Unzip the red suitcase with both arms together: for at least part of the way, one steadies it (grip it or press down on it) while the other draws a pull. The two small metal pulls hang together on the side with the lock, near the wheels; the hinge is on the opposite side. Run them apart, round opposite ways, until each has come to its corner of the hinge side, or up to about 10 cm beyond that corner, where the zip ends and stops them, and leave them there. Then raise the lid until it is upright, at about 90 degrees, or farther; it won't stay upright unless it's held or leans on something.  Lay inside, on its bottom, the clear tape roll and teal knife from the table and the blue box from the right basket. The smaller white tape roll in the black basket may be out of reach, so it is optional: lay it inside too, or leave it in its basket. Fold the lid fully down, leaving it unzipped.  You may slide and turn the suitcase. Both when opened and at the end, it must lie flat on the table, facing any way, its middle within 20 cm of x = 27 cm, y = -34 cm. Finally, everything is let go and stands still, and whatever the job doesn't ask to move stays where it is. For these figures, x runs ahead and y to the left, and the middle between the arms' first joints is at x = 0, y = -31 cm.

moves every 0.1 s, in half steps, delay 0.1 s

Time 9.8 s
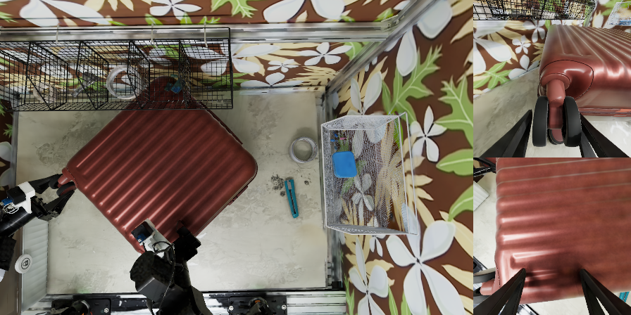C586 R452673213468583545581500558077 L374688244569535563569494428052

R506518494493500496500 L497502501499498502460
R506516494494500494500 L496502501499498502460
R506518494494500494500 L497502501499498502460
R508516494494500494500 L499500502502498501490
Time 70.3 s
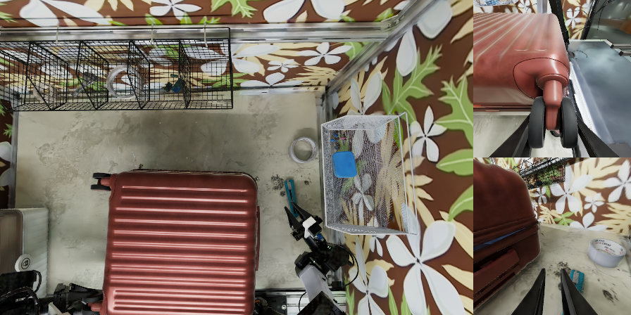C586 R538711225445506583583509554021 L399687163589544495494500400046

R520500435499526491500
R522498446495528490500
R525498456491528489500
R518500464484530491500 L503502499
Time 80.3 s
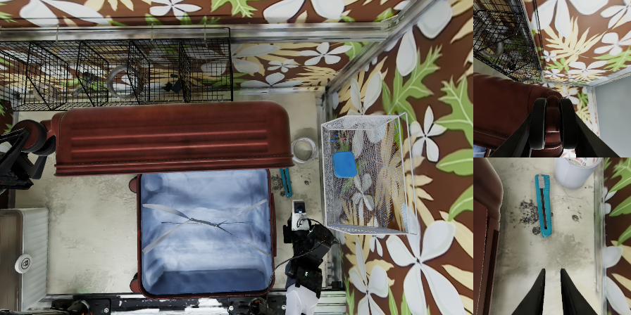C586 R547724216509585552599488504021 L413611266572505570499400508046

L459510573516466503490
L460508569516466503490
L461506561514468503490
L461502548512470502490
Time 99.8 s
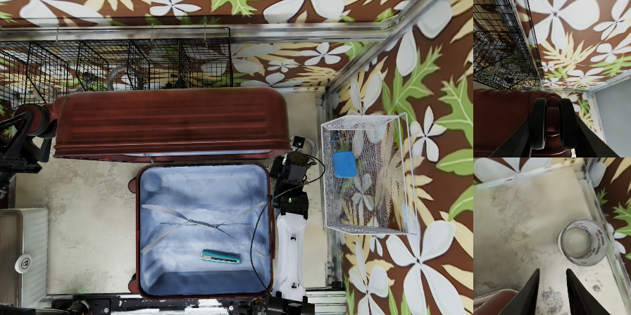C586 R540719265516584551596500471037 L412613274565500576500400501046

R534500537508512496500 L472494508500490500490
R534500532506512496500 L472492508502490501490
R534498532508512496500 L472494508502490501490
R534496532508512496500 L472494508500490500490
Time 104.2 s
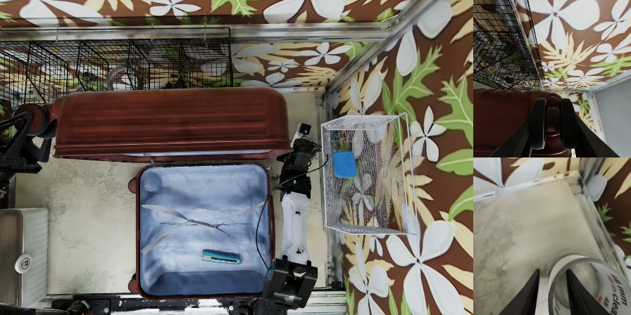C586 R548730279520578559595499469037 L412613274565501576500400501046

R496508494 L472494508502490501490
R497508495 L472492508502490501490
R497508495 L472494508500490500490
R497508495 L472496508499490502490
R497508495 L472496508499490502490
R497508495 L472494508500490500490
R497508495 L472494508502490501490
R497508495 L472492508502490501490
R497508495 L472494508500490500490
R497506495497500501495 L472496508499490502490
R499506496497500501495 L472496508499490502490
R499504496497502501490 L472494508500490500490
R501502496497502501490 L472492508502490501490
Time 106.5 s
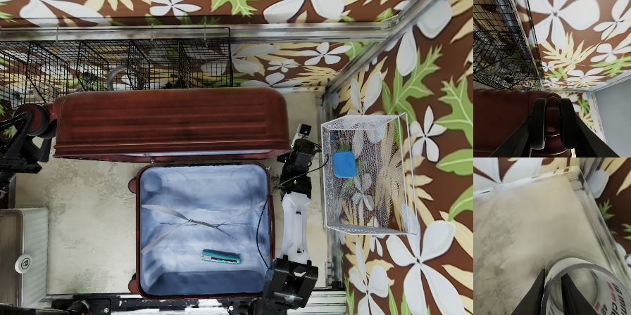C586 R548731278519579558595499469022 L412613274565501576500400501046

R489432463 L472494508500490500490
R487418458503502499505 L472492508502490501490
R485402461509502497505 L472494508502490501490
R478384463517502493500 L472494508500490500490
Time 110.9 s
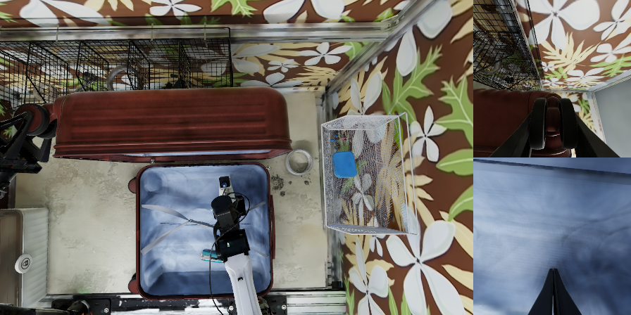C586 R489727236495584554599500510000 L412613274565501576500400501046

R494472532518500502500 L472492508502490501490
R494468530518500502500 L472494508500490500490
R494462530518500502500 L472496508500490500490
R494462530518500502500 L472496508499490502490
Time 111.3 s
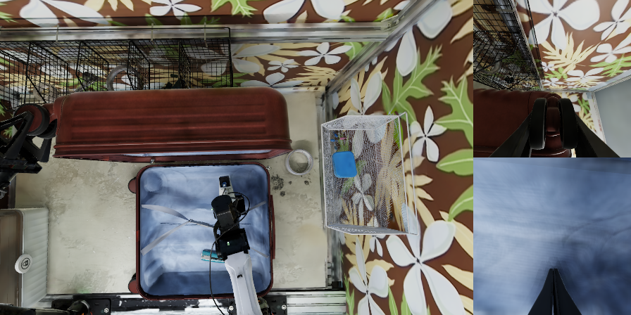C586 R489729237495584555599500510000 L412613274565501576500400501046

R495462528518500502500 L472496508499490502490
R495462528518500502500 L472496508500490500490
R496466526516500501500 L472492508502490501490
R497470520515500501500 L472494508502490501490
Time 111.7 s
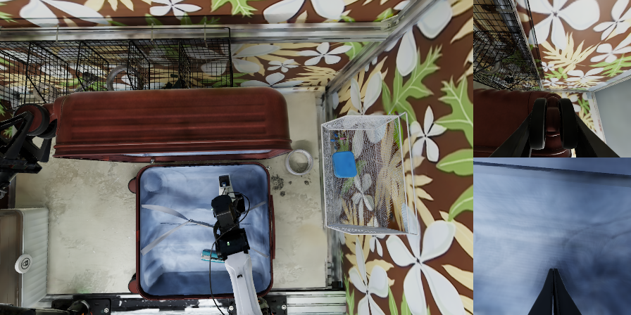C586 R489728238494582557599500510000 L412613274565501576500400501046

R497474514510500501500 L472496508499490502490
R499478508506500500500 L472496508499490502490
R501482504 L472496508500490500490
R501486504 L472494508502490501490
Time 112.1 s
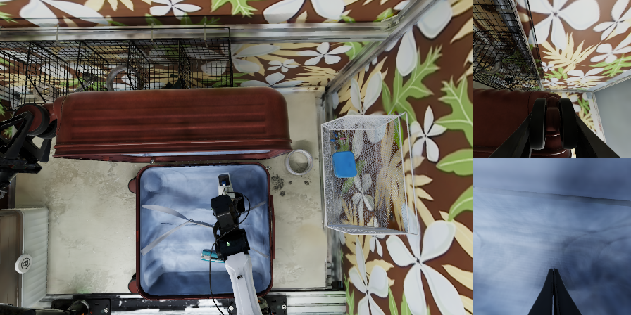C586 R488726240494580560600500510000 L412613274565501576500400501046

R499492502 L472494508502490501490
R499496502 L472496508499490502490
L472496508499490502490
L472496508500490500490
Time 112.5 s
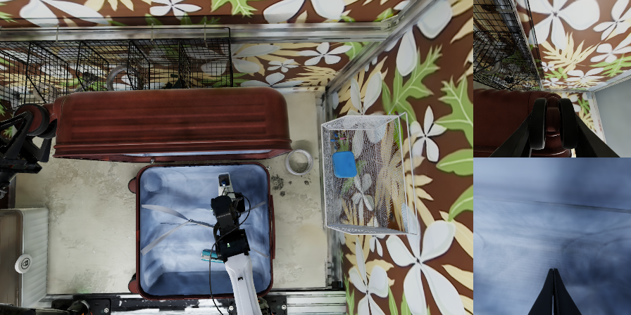C586 R488724240494579561600500510000 L412613274565501576500400501046

L472494508502490501490
R501504496 L472494508502490501490
R501504496 L472496508499490502490
L472496508499490502490
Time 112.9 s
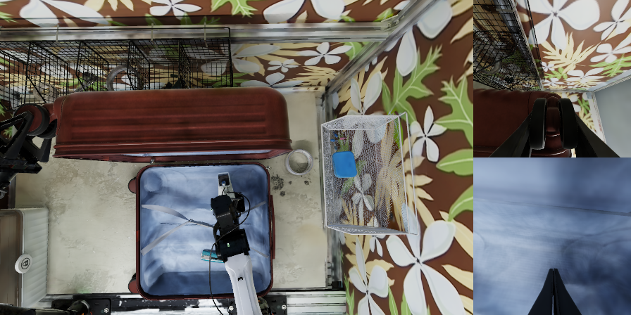C586 R488724241494579561600500510000 L412613274565501576500400501046

L472496508499490502490
L472492508502490501490
R503496497500500500536 L472492508502490501490
R506490494502502501536 L472494508502490501490
R515478488502504501520 L472494508500490500490
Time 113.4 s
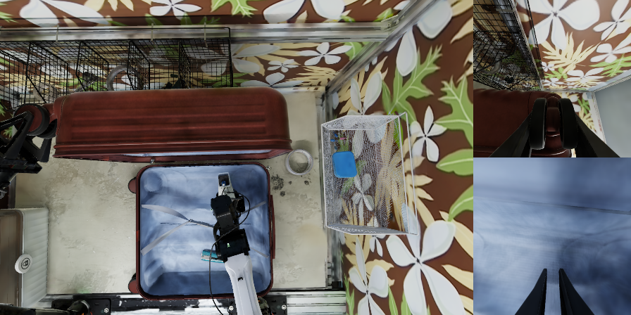C586 R488724240494579561599500510026 L412613274565501576500400501046

R523472482 L472496508499490502490
R540458469502508501500 L472496508499490502490
R551452456502512501500 L472494508500490500490
R573438446500518500500 L472492508502490501490
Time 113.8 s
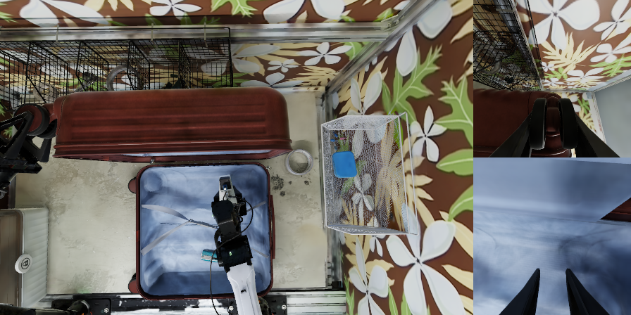C586 R490715239494576565600501509036 L412613274565501576500400501046

R587430442498522499500 L472494508502490501490
R600432447496526499500 L472494508500490500490
R606434453494528498500 L472496508499490502490
R599450468491528497500 L472496508499490502490
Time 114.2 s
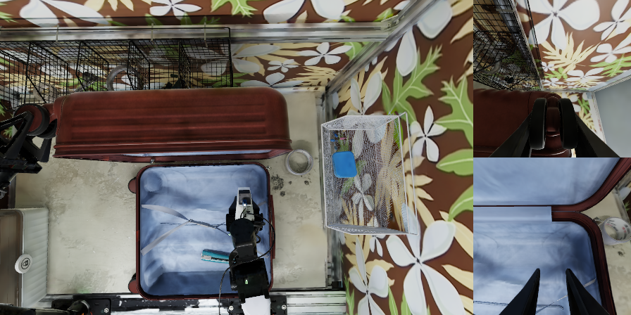C586 R504700232501572569600501497036 L412613274565501576500400501046

R593468480488526498500 L472494508500490500490
R587484485485524499500 L472494508502490501490
R562502485487516500500 L472494508502490501490
R556516502485514501500 L472494508500490500490
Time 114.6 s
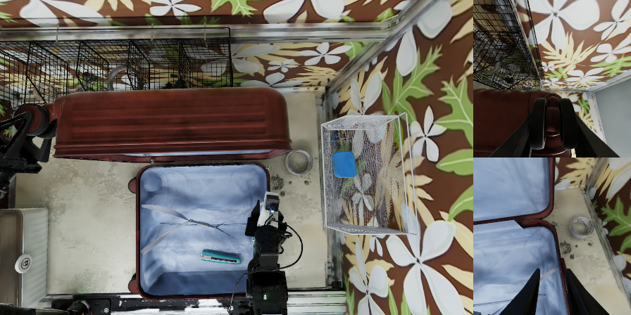C586 R520691230513573567598500482036 L412613274565501576500400501046

R559530520482514504500 L472496508499490502490
R569532533479518506500 L472496508499490502490
R563550546477516505500 L472494508500490500490
R542564550477510507500 L472492508502490501490
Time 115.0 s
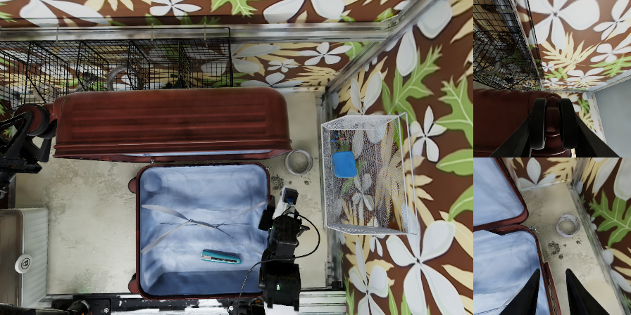C586 R530692233519577561596499472036 L412613274565501576500400501046

R528566549478506508500 L472492508502490501490
R523570552478506509500 L472494508500490500490
R523568556480506510500 L472496508500490500490
R520558549484506509500 L472496508499490502490
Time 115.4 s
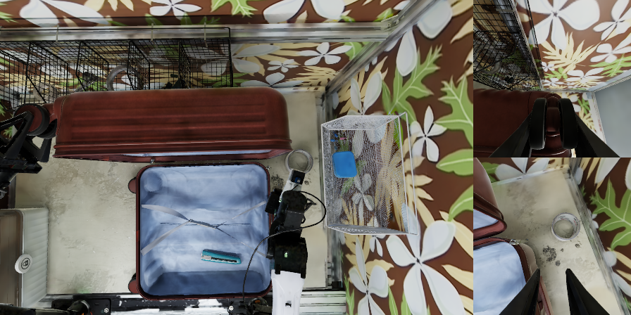C586 R535700242519583552595497469036 L412613274565501576500400501046

R518566548484506509500 L472496508499490502490
R516570547482506511500 L472496508500490500490
R513558538486506510500 L472494508502490501490
R512564534486506510500 L472494508502490501490
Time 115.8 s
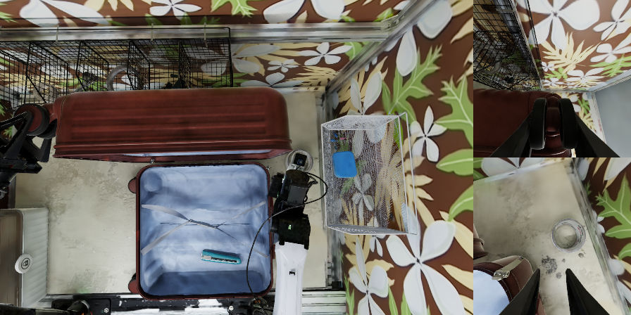C586 R537707251519587546595497468036 L412613274565501576500400501046

R513562525486506510500 L472496508499490502490
R512562534486506510500 L472496508499490502490
R510554520489506509500 L472496508500490500490
R507554511489506509500 L472492508502490501490
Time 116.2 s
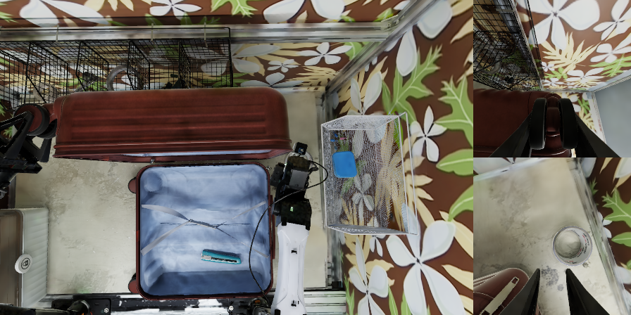C586 R539712257518589543595497468036 L412613274565501576500400501046

R506550508489506509500 L472494508502490501490
R508548513489506509500 L472496508499490502490
R507552511489506509500 L472496508499490502490
R507552504489506509500 L472496508500490500490
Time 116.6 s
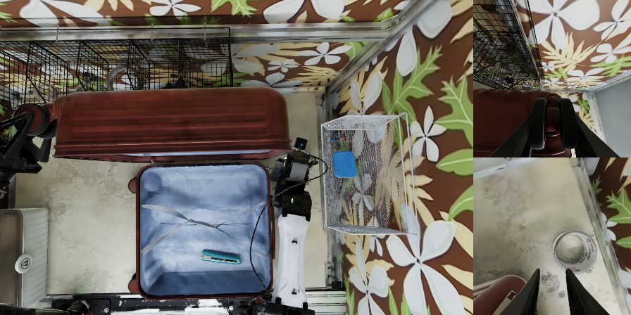C586 R540715260517590541594497467036 L412613274565501576500400501046

R508550503489506509500 L472492508502490501490
R507548504489506509500 L472494508502490501490
R506548506491506509500 L472496508499490502490
R506544500491506509500 L472496508499490502490
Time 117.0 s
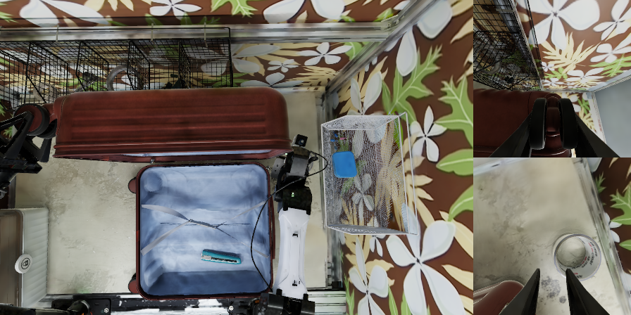C586 R540717262517590540594497467036 L412613274565501576500400501046

R504542495491504508500 L472496508500490500490
R504538493491504508500 L472494508502490501490
R504536495491504508500 L472494508502490501490
R504536495492504506500 L472496508499490502490
R504536495492504506500 L472496508499490502490
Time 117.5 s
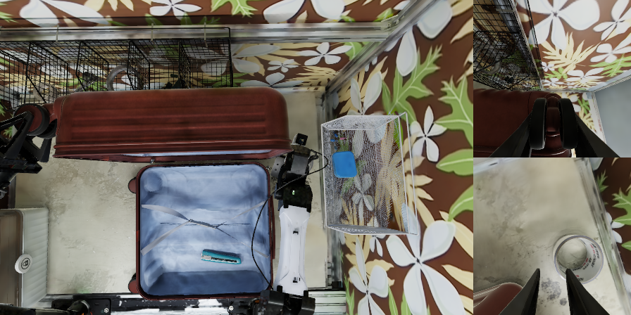C586 R540718262516591539594498466036 L412613274565501576500400501046

R503534492492504506500 L472496508500490500490
R500522494494504504500 L472494508502490501490
R499508497 L472494508502490501490
L472496508499490502490
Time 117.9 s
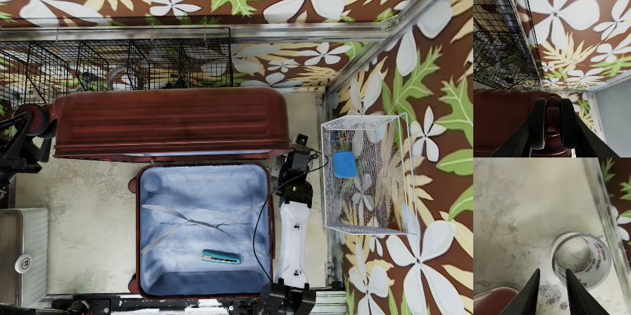C586 R541723261515593535594498465036 L412613274565501576500400501046

L472496508499490502490
L472496508500490500490
L472494508502490501490
R503502505 L472494508502490501490
R506510508 L472496508499490502490
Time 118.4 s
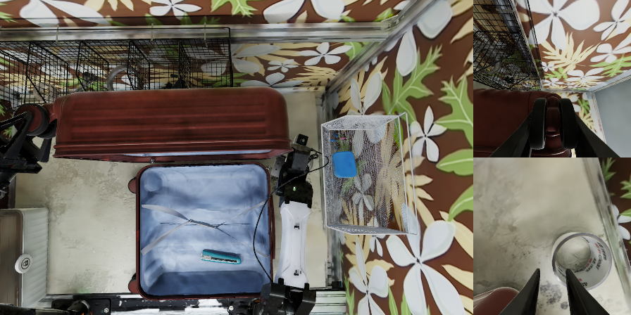C586 R541723261515593535593499464036 L412613274565501576500400501046

R508524513 L472496508499490502490
R511534516 L472496508500490500490
R512530515 L472492508502490501490
R509524516 L472494508502490501490
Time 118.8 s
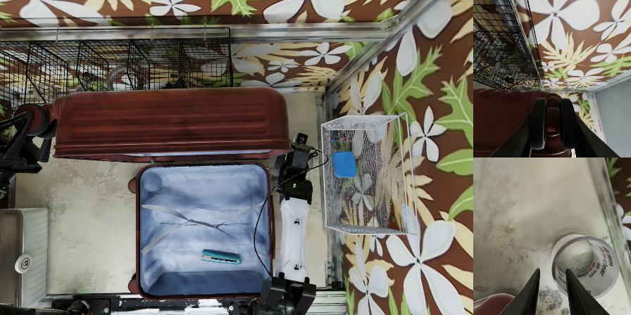C586 R541727262514593533593499464036 L412613274565501576500400501046

R507516517507498498500 L472496508499490502490
R507514517507498498500 L472496508499490502490
R508518515 L472494508500490500490
R507524511 L472494508502490501490
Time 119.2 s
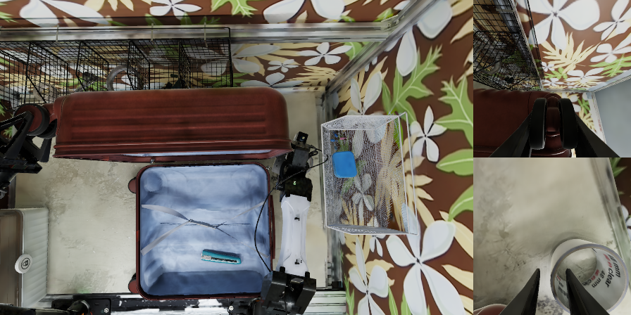C586 R542729264514593535593499463036 L412613274565501576500400501046

R505526510 L472494508502490501490
R505524510 L472496508500490500490
R504516508 L472496508499490502490
R504512506 L472496508499490502490
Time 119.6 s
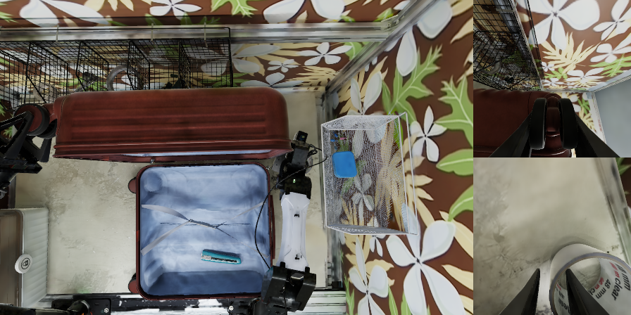C586 R543732265515593535593499463036 L412613274565501576500400501046

R503508503 L472496508500490500490
R503508503 L472492508502490501490
R503506503 L472494508502490501490
R504506501 L472496508499490502490
R502506501 L472496508499490502490
R502504501 L472496508500490500490
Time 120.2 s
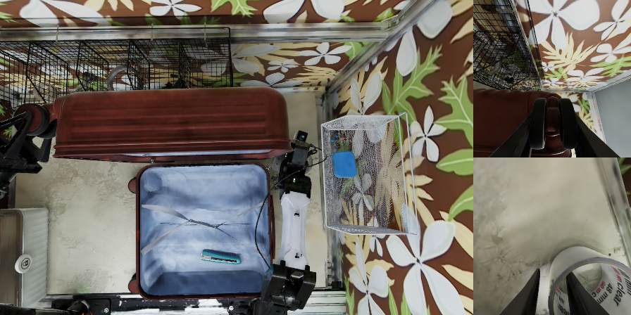C586 R543732266515592535593499463036 L412613274565501576500400501046

R501504498 L472492508502490501490
R499506497 L472494508502490501490
R499506496 L472496508499490502490
R499504496 L472496508499490502490
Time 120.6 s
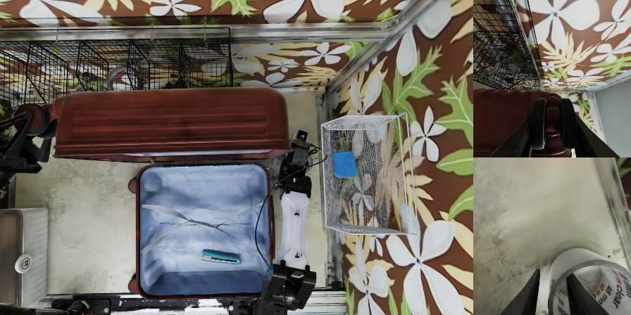C586 R543732266515592536593499464036 L412613274565501576500400501046

R499506496 L472496508500490500490
R499504496 L472494508502490501490
R499502497 L472494508502490501490
L472496508499490502490
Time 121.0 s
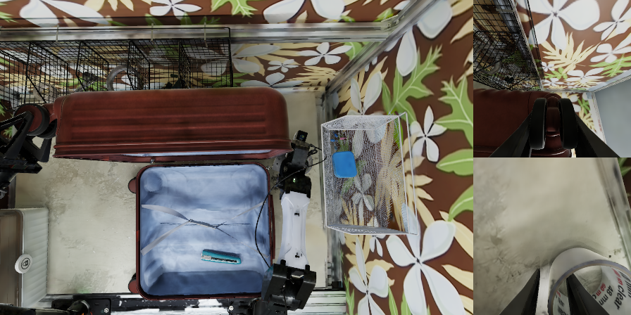C586 R543733266515592536593499464036 L412613274565501576500400501046

L472496508499490502490
L472496508500490500490
R501500498497500501495 L472494508502490501490
R501500498497500501495 L472494508502490501490
R499500497498500499490 L472496508499490502490
R498498499500500500490 L472496508499490502490
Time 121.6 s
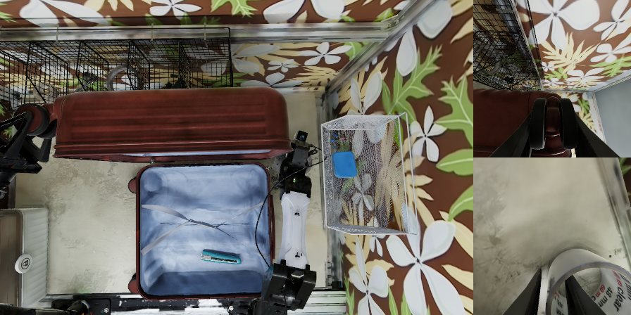C586 R543733266515592536593499464030 L412613274565501576500400501046

R498498499500500500490 L472496508500490500490
R497498501500500500490 L472494508502490501490
R499498502500500500490 L472494508502490501490
R499498502500500500492 L472496508499490502490
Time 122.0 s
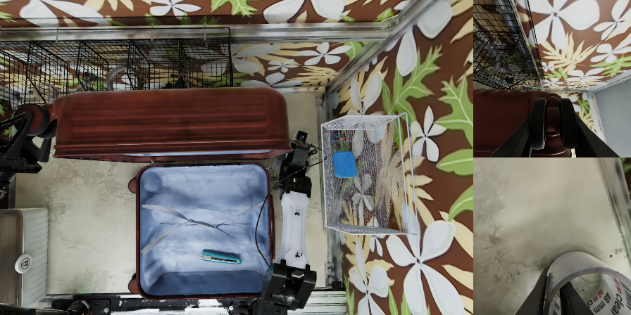C586 R543733265514592535593499464015 L412613274565501576500400501046

R499496502500500500493 L472496508499490502490
R499496502500500500495 L472496508500490500490
R501496503500500500495 L472492508502490501490
R500490500502500501505 L473494506502490501490
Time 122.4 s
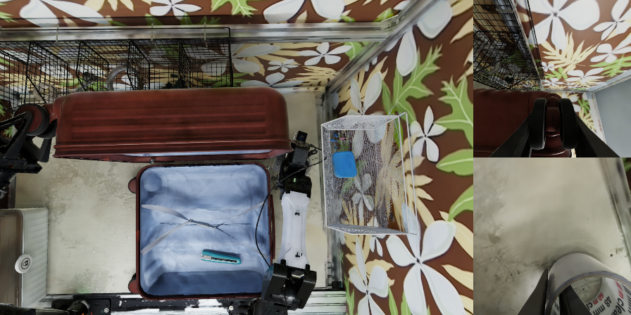C586 R543733265514593535593499464014 L412613274565501576500400501046

R499484497 L472496508499490502490
R496470492 L472496508499490502490
R496456488 L473496506499490502490
R492436480 L473494506502490501490
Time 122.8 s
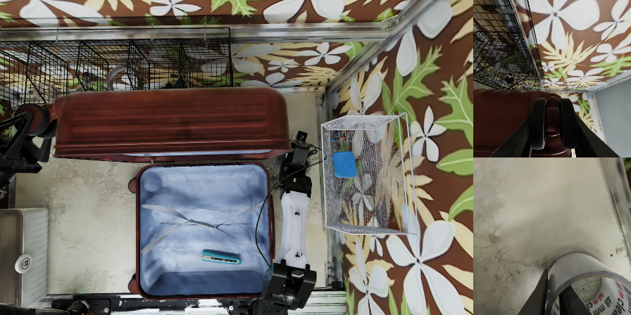C586 R543733265514593534593499464014 L412613274565501576500400501046

R490416473 L472494508500490500490
R494416481 L472494508500490500490
R498424493509500497500 L472496508499490502490
R499442502511500497500 L472494508500490500490
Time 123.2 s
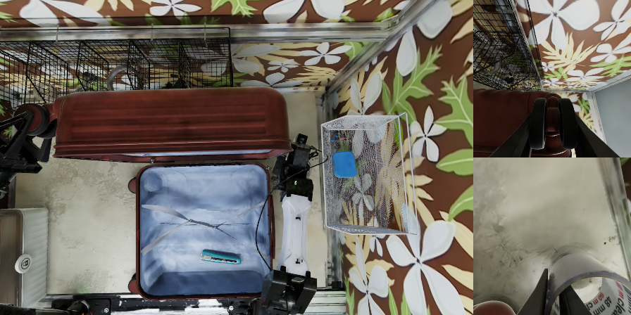C586 R542729261513594531593499464014 L412613274565500576500400501046

R501454504509500497500 L473494506500490500490
R503456505509500497500 L473492506502490501490
R502456507511500497500 L473494506500490500490
R504458508511500497500 L472494508500490500490
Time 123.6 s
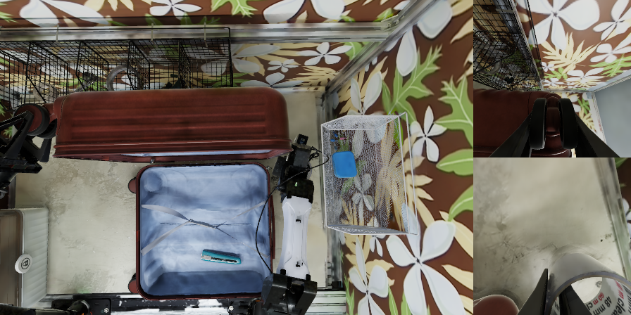C586 R542728261513594531593499464014 L412613274565500576500400501046

R502466507509500497500 L472496508499490502490
R501484504 L472496508499490502490
L473494506500490500490
R502510501 L473492506500490500490
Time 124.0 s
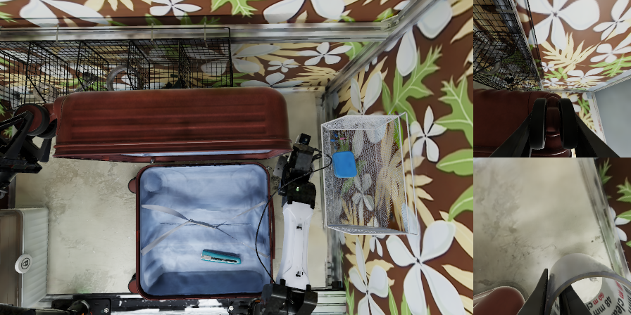C586 R542721262514592536593500464014 L412613274565500576500400501046

R502510501 L472494508500490500490
R502510501 L472494508500490500490
R503510499 L473492506500490500490
R501510498 L473494506500490500490
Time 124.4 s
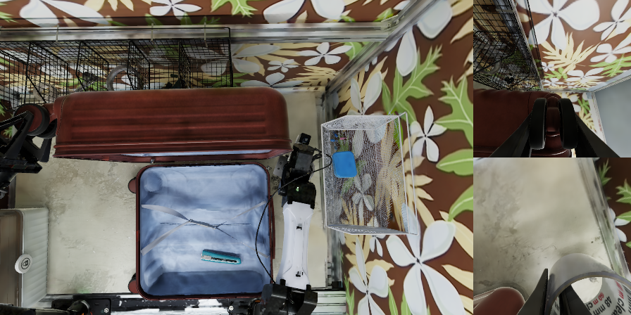C586 R542721262514592536593500464014 L412613274565500576500400501046

R501510498 L472494508500490500490
R501510498 L472494508500490500490
R501510498 L472494508500490500490
R501508498 L473494506500490500490
R498504493 L473494506500490500490
R497498491 L472494508500490500490
R492488480501498498500 L472494508500490500490
R489474475 L473494506500490500490
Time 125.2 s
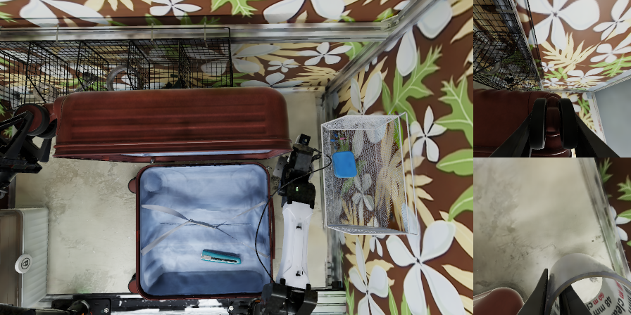C586 R542723261514593535593499464014 L412613274565500576500400501046

R483452463508494496500 L472494508500490500490
R479424461515492494500 L473494506500490500490
R475406454520490492500 L472496508499490502490
R476404452522490492500 L472496508499490502490
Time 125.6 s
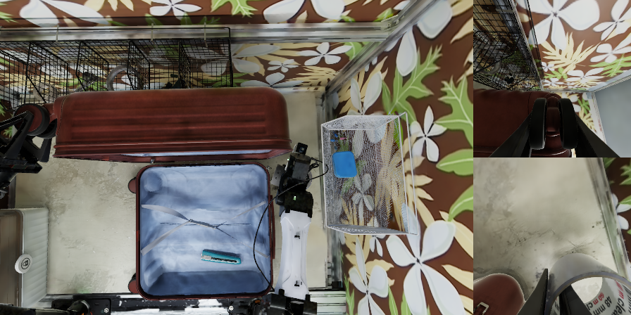C586 R540721253514593534594498466014 L412613274565500576500400501046

R475412443522488492500 L472494508500490500490
R475420437520486492500 L473492506500490500490
R473418430520484492500 L473492506502490501490
R471412429522482491500 L473494506500490500490
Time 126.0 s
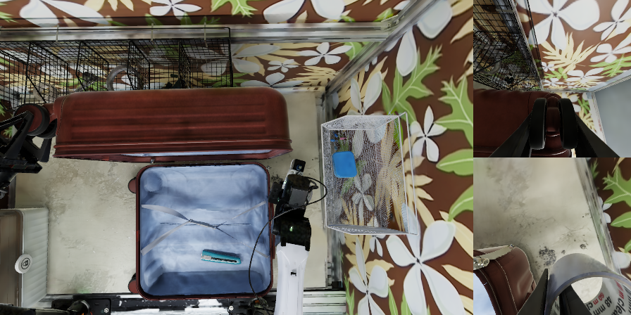C586 R536710242516590541595497470014 L412613274565500576500400501046

R461400426522474491500 L472494508500490500490
R451394425523468489500 L473494506500490500490
R435414436517462493500 L473494506500490500490
R419442446510458495500 L473494506500490500490
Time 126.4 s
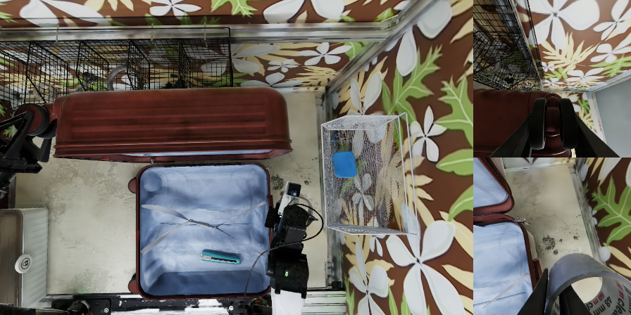C586 R532695230516583554598494480014 L412613274565500576500400501046

R423470460501460498500 L473496506499490502490
R415490470496458501500 L472496508499490502490
R411494477494456500500 L472494508500490500490
R423492483496462501500 L472494508500490500490
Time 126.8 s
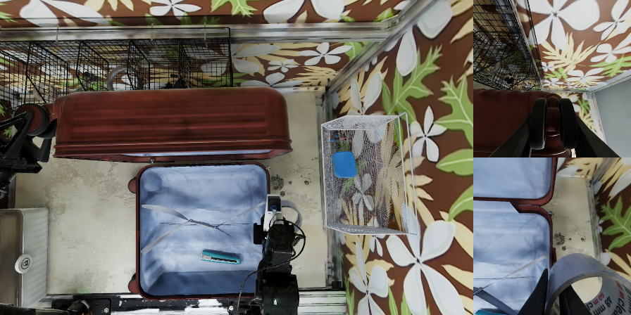C586 R520690225508581558600491499014 L412613274565500576500400501046

R421494484497462503500 L473492506502490501490
R418494487497460503500 L473494506500490500490
R425494490499464504500 L473494506500490500490
R421504497496462505500 L472496508499490502490
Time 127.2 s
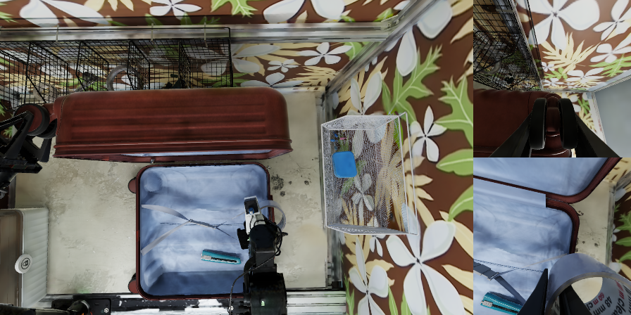C586 R508691223497583555598491518014 L412613274565500576500400501046

R420514501492460504500 L472496508499490502490
R429516504492464504500 L473494506500490500490
R440530516491466503500 L473492506500490500490
R451536528488468504500 L473492506500490500490
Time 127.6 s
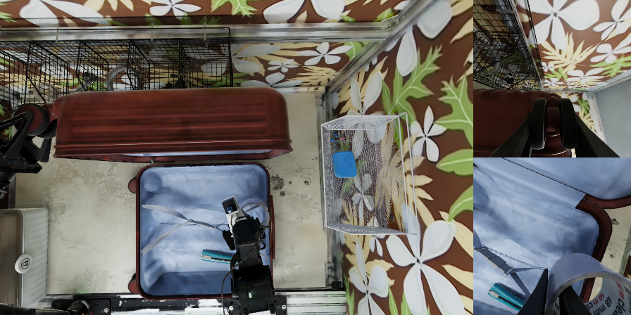C586 R498696222489586549593492536014 L412613274565500576500400501046

R452542537488468504500 L472494508500490500490
R456546544490472505500 L472494508500490500490
R459546547494474506500 L473494506500490500490
R464548551496476507500 L473492506500490500490
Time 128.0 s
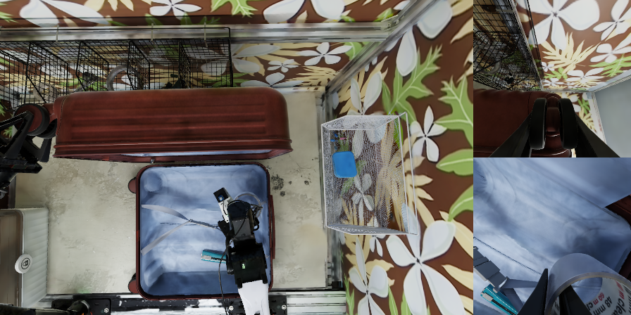C586 R494707225485592537588496547014 L412613274565500576500400501046

R469530542500482506500 L473494506500490500490
R473528535502486507500 L473494506500490500490
R478524528504488508500 L473494506500490500490
R478528528504490508500 L472494508500490500490
